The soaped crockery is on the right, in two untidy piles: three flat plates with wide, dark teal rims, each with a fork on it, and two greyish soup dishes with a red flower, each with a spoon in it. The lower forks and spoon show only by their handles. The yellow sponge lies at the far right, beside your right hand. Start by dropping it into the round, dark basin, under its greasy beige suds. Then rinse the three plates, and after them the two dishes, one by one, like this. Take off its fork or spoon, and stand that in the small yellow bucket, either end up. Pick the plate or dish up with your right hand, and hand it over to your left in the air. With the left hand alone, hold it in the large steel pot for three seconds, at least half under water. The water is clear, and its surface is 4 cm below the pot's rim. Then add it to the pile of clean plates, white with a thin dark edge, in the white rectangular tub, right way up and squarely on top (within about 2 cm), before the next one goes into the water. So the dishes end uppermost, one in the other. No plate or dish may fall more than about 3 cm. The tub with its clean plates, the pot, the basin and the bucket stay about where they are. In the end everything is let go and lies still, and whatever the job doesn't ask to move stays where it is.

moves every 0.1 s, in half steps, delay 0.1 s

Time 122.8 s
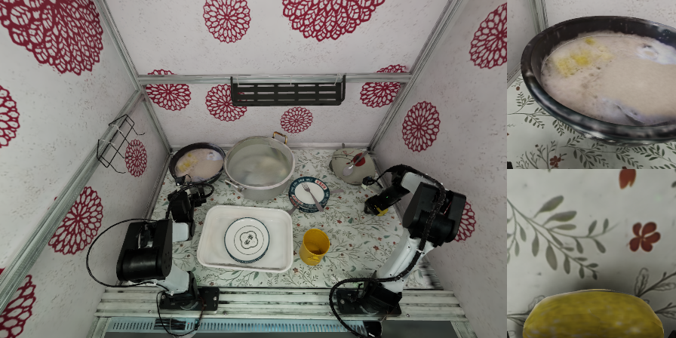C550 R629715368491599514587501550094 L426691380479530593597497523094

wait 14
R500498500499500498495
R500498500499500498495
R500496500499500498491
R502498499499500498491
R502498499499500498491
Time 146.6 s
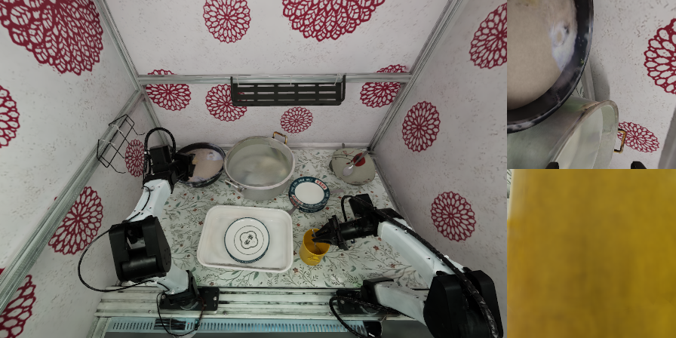C550 R549685320415553499499497400011 L435662396524550583512413549041

hold
R500500500500500500518
R500500500500500500518
R500500500500500500515
hold
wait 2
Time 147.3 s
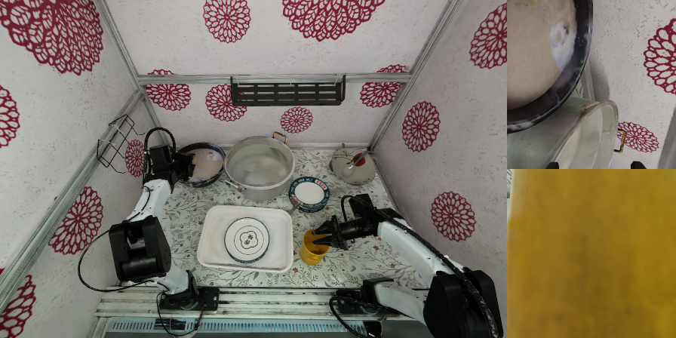C550 R549685320415553499499497400028 L435662396524550583512413549041

R514476500
R528452499
R548410508508498497500
R561378513517496496500
R564380533541492486500
R557400544559486474500
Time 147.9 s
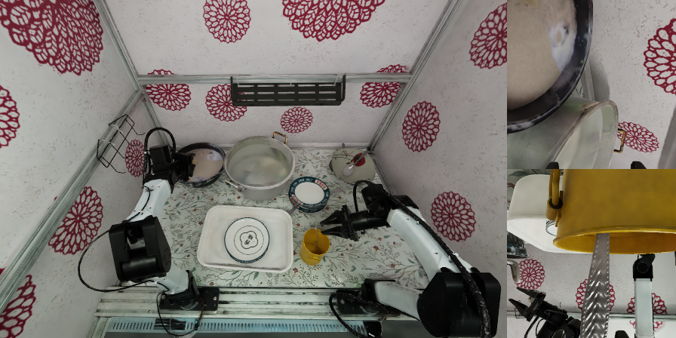C550 R558669327416554507497508400028 L435662396524550583512413549041

R553468561573486463500
R554524582584488456500
R560580602592492451500
R564602618603494446500
R567608635614496444500
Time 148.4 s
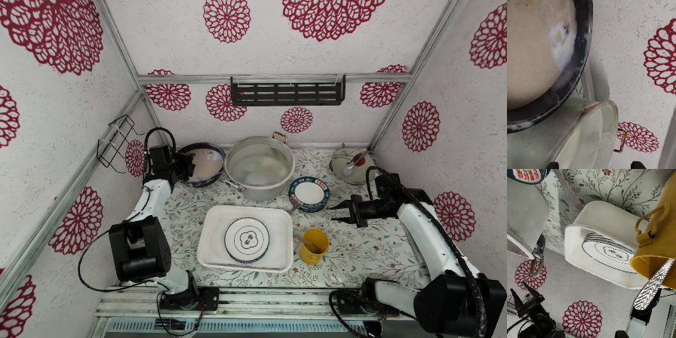C550 R566676338429565527510547413028 L435662396524550583512413549041

R569600650621498444500
R564566644615498450500
R556536637604498455500
R544494610583500466500
R531466582562500477500
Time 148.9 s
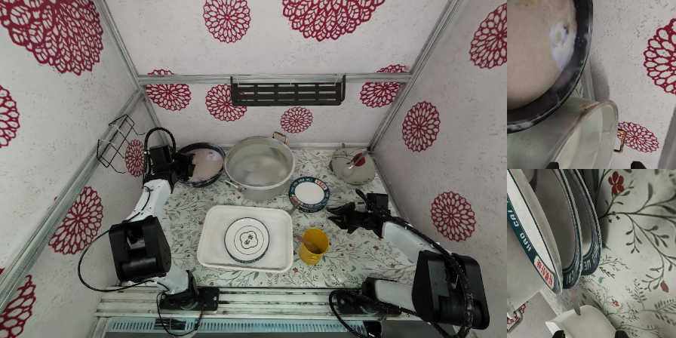C550 R574699354443561555528577443028 L435662396524550583512413549041

R522452557545500485500
R517462539531500490500
R514472526521502492500
R514478522517502494500
R512482516513502494500
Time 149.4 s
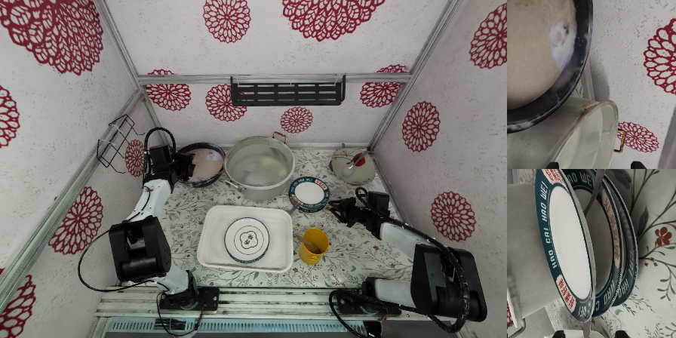C550 R576695360446555564532584455028 L435662396524550583512413549041

R508486512510500496500
R503492505
R500494504
R501494502
R500496500
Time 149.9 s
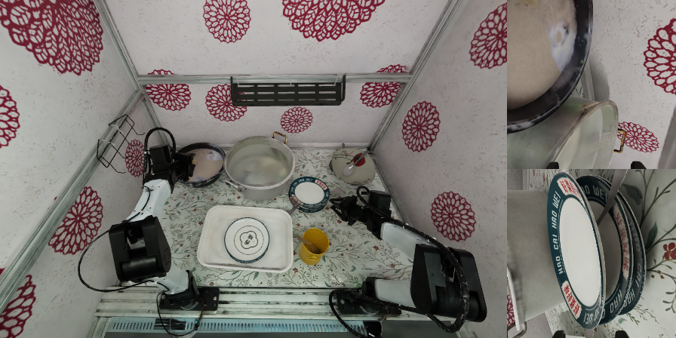C550 R577694361447553566533585458028 L435662396524550583512413549041

R500496500
R498496501
R498496501
R498496501
R498496501
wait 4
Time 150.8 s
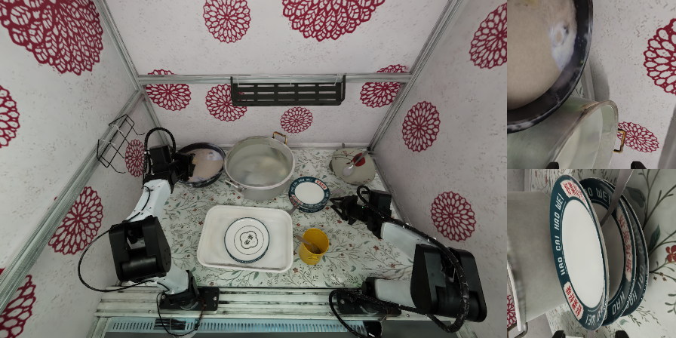C550 R577693361447553567533585459028 L435662396524550583512413549041

R494512502
R490524506497500502500
R484532515
R481536522
R472538530
R469538541
R471532544
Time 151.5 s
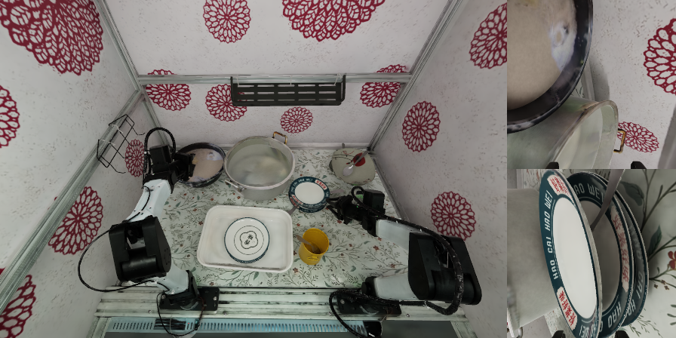C550 R573699365446554564533584457028 L435662396524550583512413549041

R479524544503506501500
R489508535507506500500
R496502524506506501500
R499504513
R500506507
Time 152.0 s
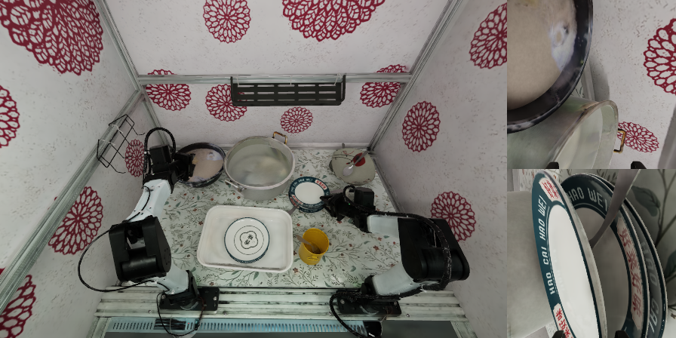C550 R571701370446553566532585457028 L435662396524550583512413548041

R499508506
R498510504
R497510502
R498508501
R500504500
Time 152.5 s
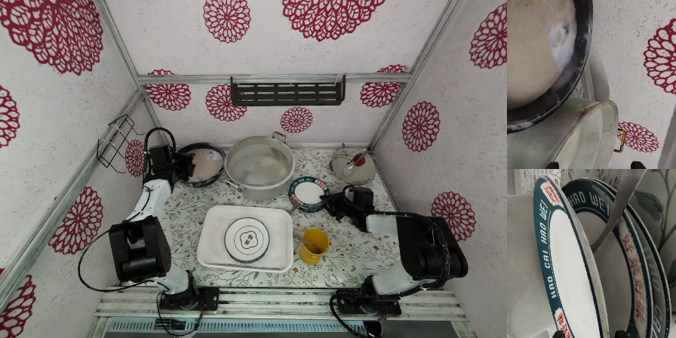C550 R570702370447553566531585457028 L435662396524550583512413548041

hold
R501504497
R500504496
R500504496
R500504496
R500504496
R500504496
R500504496
R500504496
R500504496
R501504497
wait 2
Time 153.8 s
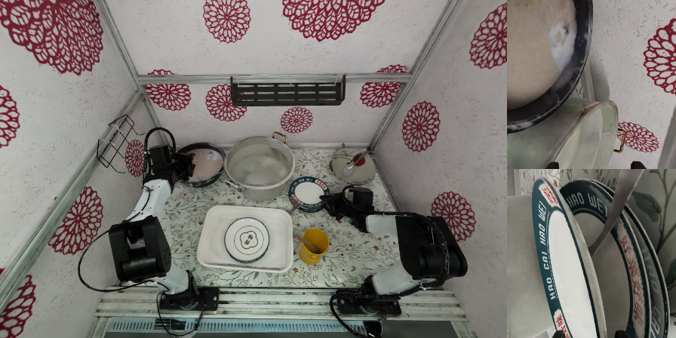C550 R570702370447553566531585457028 L435662396524550583512413548041

hold
R499500498500498500472
R499500498500498500472
R499500498500498500490
hold
R499496503
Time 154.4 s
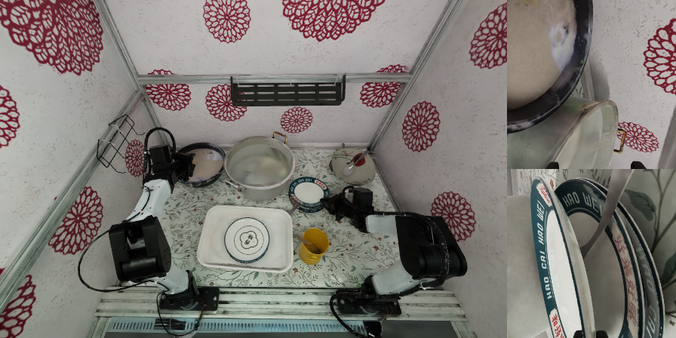C550 R570703370447554566531584456005 L435662396524550583512413548041

R499496503
R506466501507498500496
R511438502510496501496
R521386499515492502496
R532340501522488505496
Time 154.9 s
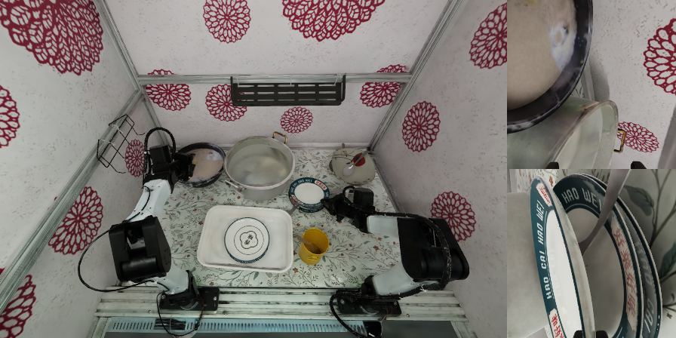C550 R572700368446554565532584456005 L435662396524550583512413548041

R527302502528482506496 L530496481502512499500
R515296493524474508496 L562492463502522499500
R446346487512470507496 L607488434502540499500
R389394483502470506496 L646494409499554498500
R344446486494476506496 L664502396496560498500
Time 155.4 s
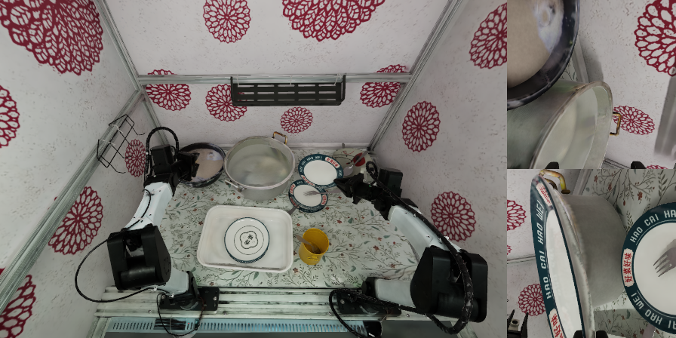C550 R571667371438543566534590474005 L447656390535546582519411542041

R334464496492486505496 L666508392492562498500
R350460517495498503496 L662512392492562498500
R357454536499506503496 L659514392490562499500
R380450543505510504496 L635520402490554499500
R398446541508512505496 L614520415491546501500
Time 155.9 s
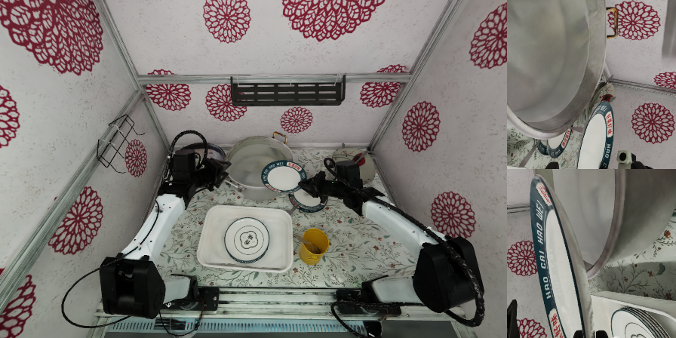C550 R535668368429550549540587470005 L480651371565543562532410529041

R444446538512514507496 L564526445489528502500
R476446537513514509496 L529530467489516502500
R498448530513514509496 L505530482489506502500
R498448527514510508496 L501528487492504503500
R498448527514508508496 L501526490492504503500
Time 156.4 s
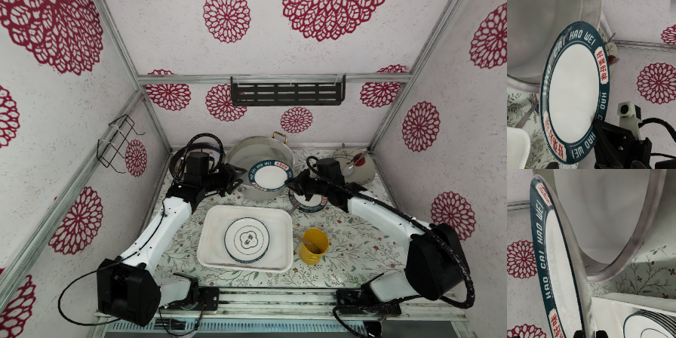C550 R528668369431552550540586467005 L489651365572544554535410526041

R497448525514506508496 L501526490492504503500
R497454521514506508496 L501522490494504502500
R497470514510504505496 L500518493494502502500
R499486506505502504496 L501510497
R501494502
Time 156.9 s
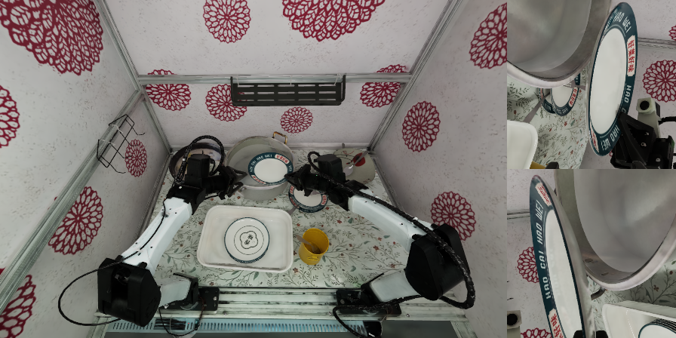C550 R528662372430546555536589471005 L489654363572547551537412529041

R500496500
R499496498
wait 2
L506504513498500497500
L512506526495500496500
L522510531495500496500
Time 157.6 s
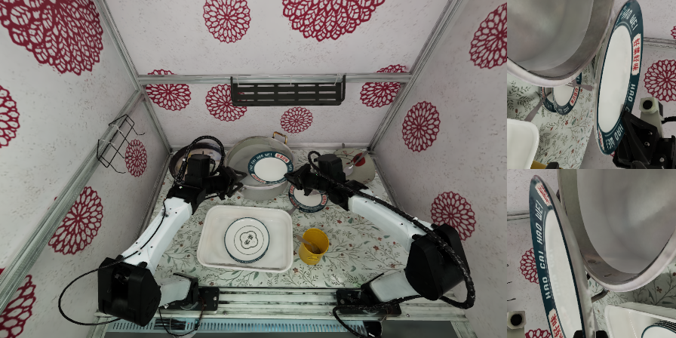C550 R528661372430546555536589472005 L489656364572548550537412531041

L529504534
L540498536504498495500
L548498543508498495500
L545498545510496496500
L536496546510494496500
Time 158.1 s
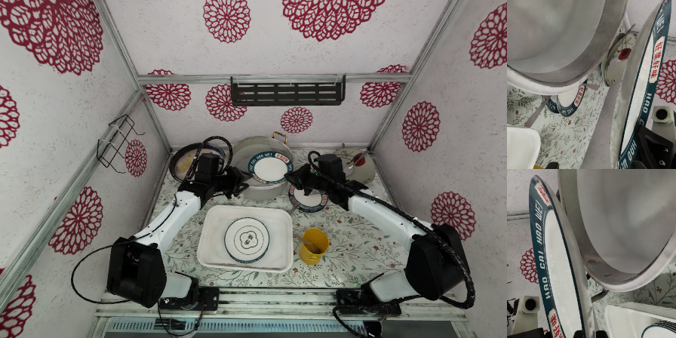C550 R528661372430546555536589472005 L496663368573550546537414534041

L521484537510492496500
L511476529511492495500
L505474523510494496500
L505476518508494497500
L504480517506496498500
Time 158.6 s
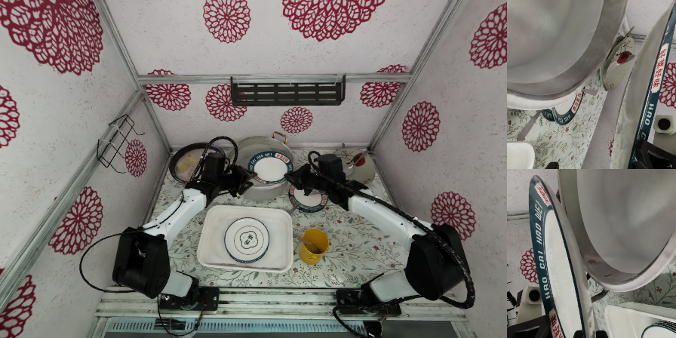C550 R528661372430546555536589472005 L498663371573549548537413533041

L505480516506496498500
L504484514506496498500
L503492508
L500498504
hold
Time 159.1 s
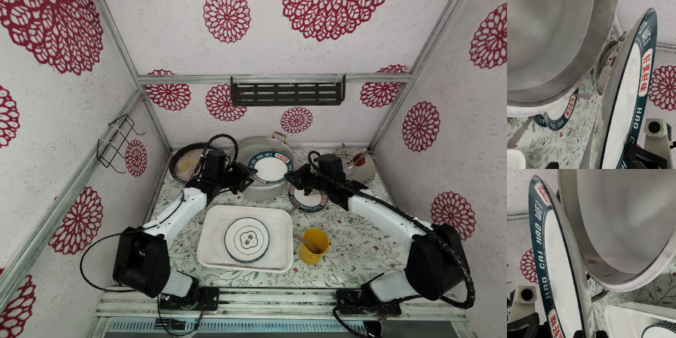C550 R528661372430546555536589472005 L498660373572547551535412531041

hold
hold
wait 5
L501500497500502500460
L501500497500502500460
L499500498500502500483
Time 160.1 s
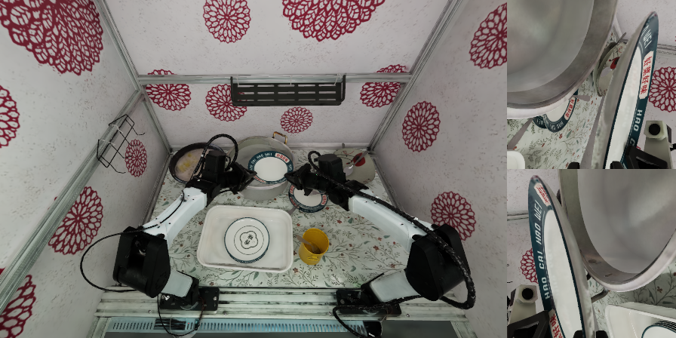C550 R528661372430545555536589472005 L498661373572547551536412530005

L500500500
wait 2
R502510499496500498496 L503490501501500497497
R504518495495500496496 L503482501504500495497
R504524495492502495530 L504476502506502494497
R505530492490502495530 L505470504507502493497
R505530492490502495520 L505470504510502494497
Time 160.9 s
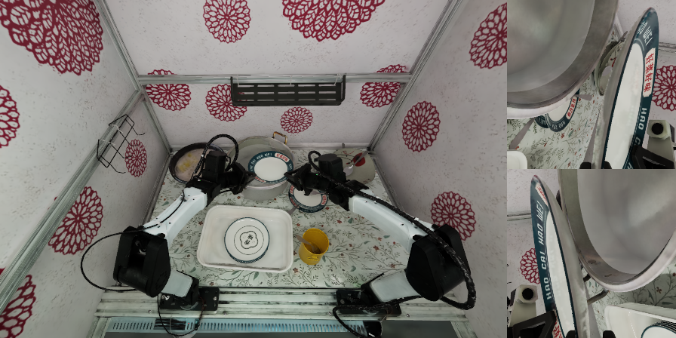C550 R528661372430545556536589472033 L499661373573547550535412532004

R505532492490500495500 L507470503511502495497
R531516473490500495500 L505470504511502495497
R556500455490500495500 L505470504512502497497
R583504452489490471500 L503470505512502497497
R600530460485478446500 L503470505512502497497
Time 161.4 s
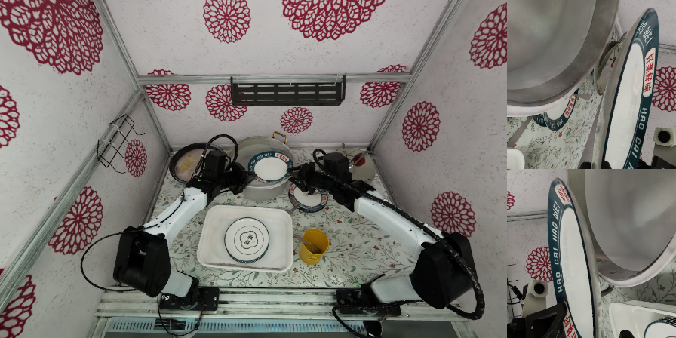C550 R534653369431543559536590476034 L499661373573547550535412533004

R589576484476464418500 L500474531509502504497
R578606496472454400500 L499478558505502508497
R568634499466450391500 L495494593497504518497
R576644497465450385500 L485524611487502527497
R587634495468452383500 L477548617477500534497
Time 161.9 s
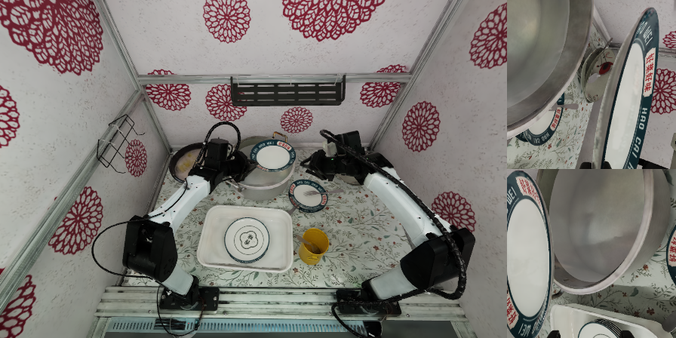C550 R545654376450572547578561489034 L501653388572546552538411527004

R592620496471452383500 L474562609471500537497
R586606493473458394500 L479588579470500538497
R577598487472462404500 L482612554468500539497
R556584476470474431500 L485642517465500539497
R543570470473486453500 L488652500466498536497
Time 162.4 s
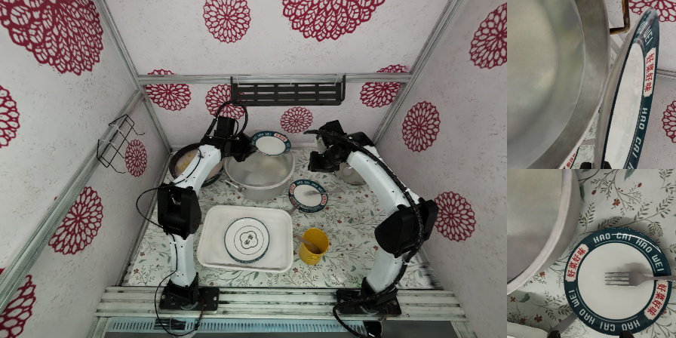C550 R556664382487591539599510509034 L500663409562563546552422535004

R530558469475494471500 L491654489468498535497
R521552470477496482500 L497646488471498533497
R515552471477498486500 L499630487475500528497
R512552474477498486500 L497614488478500526497
R510550475478500488500 L492578488484500520497
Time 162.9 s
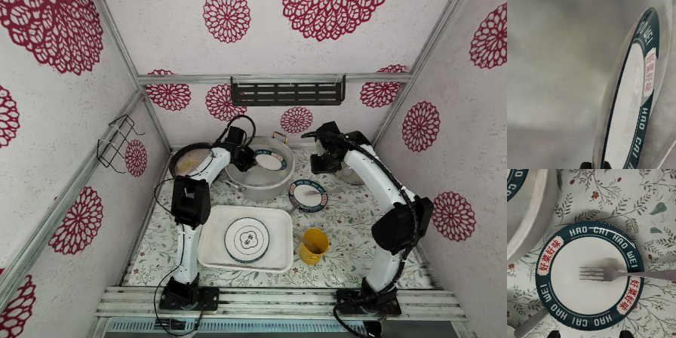C550 R559666381494593536599502511034 L500687409551578536562437546004

R506542480481500493500 L488548489488500515497
R505526485488500496500 L490528488490500511497
R504510491 L491520487492500510497
L490524485491500508497
L489528483489500509497
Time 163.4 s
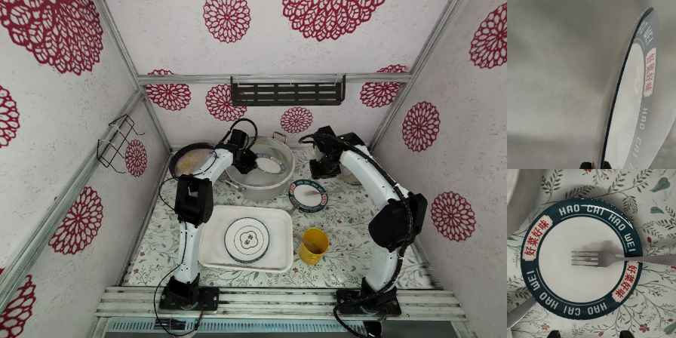C550 R560672378498596528599499511034 L500690409549580536564439547004

L492526484491500508497
L494524487492500505497
L497518492495500503497
L498512494
L500508496
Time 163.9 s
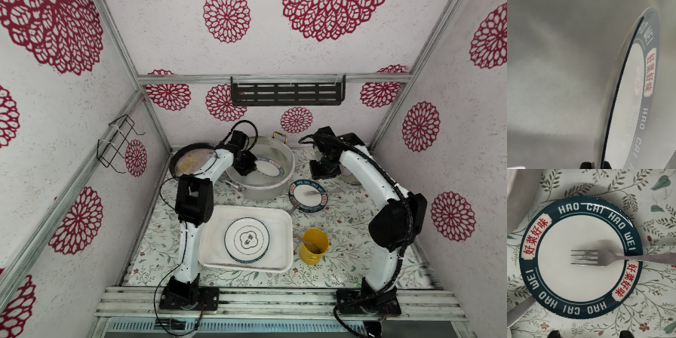C550 R560672378498596528599499511034 L499692408546582533566443549004

L501506497
L501506497
hold
hold
hold
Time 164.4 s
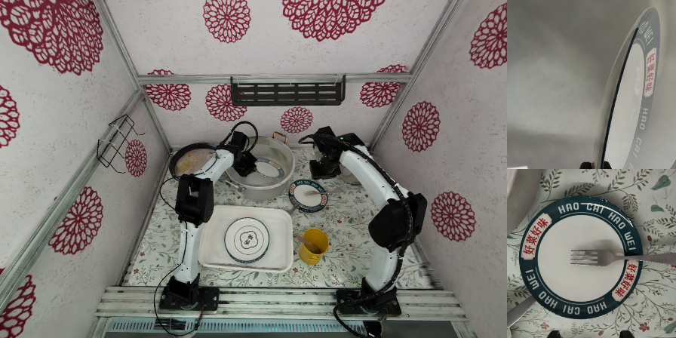C550 R560672378498596528599499511034 L499693407546583532566444550004

L501496502
L501496502
L501496502
L501496502
L501494502
L502494503
L501494502
L501494502
L501496502
L501496502
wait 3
R509510504498518501500
R520520506495536503500
R536538512490562504500
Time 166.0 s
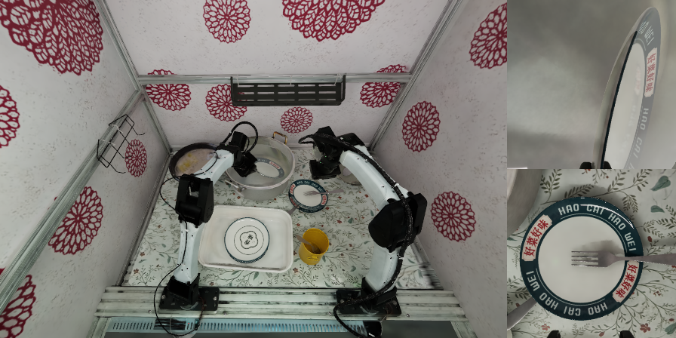C550 R560672378498596528600500507034 L499694407546583532566444550004

R550552515488582503500
R563568521482598502500
R568576521479604501500
R568572518479608501500
R566562517483608499500
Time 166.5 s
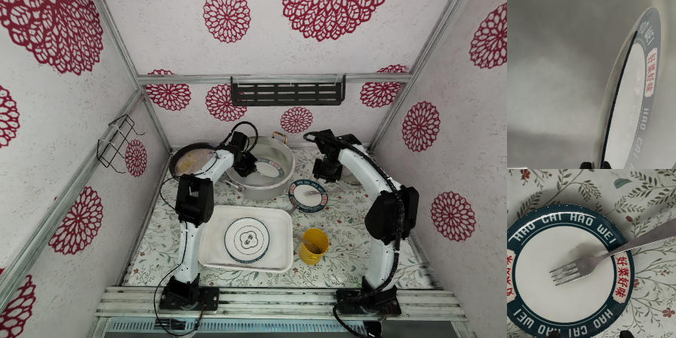C550 R569683382506598518590503455034 L499694407546583532566444550004

R566556515483608499500
R566558510481608500500
R566564508478608500500
R566566503478608500500
R554580496478594500500
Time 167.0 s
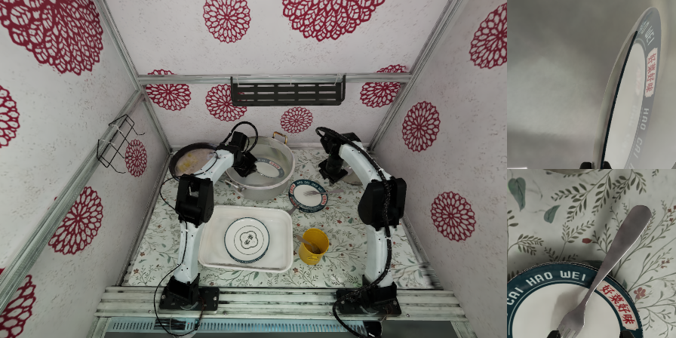C550 R581693388510599505545500410034 L499694407546583532566444550004

R542594488478580500500
R524590482483554499500
R512586481486532500500
R506572484490518499500
R505558492494510499500
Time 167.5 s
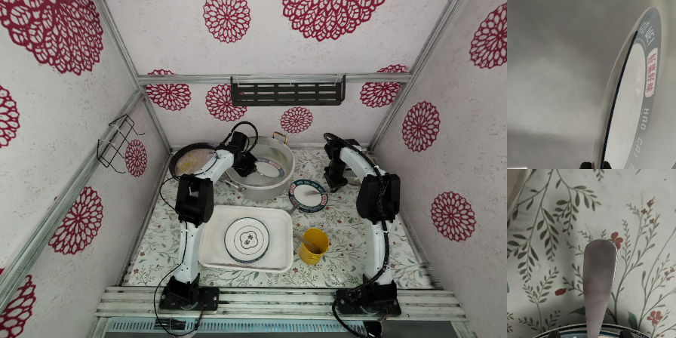C550 R586706386509599495514494401034 L499694407546583532566444550004

R507542496494506499500
R507528496493506497500
R507520493493504497500
R508520490491504496500
R508520490491504496500
